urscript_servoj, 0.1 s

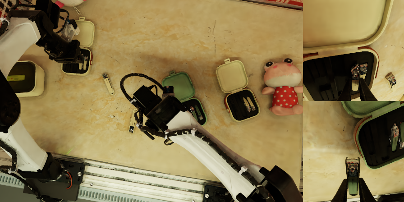R joints 53 109 79 -67 7 45, 204 -60 64, 0 -16 -99, 14 -98 16, 17. L joints 6 122 89 -58 15 1, 392 307 31, -1 -26 -97, 8 -96 26, 11. Camera 153 -4 750, 18 3 -98, 16 -99 0
servoj([0.9323, 1.9062, 1.3743, -1.1663, 0.1174, 0.7772]) # right
rq_move(207) # right
servoj([0.1016, 2.1330, 1.5563, -1.0191, 0.2631, 0.0239]) # left
rq_move(224) # left

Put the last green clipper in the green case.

servoj([0.7992, 1.8435, 1.3273, -1.1378, 0.2506, 0.3273]) # right
rq_move(248) # right
servoj([0.1008, 2.1283, 1.5492, -1.0132, 0.2583, 0.0203]) # left
rq_move(255) # left
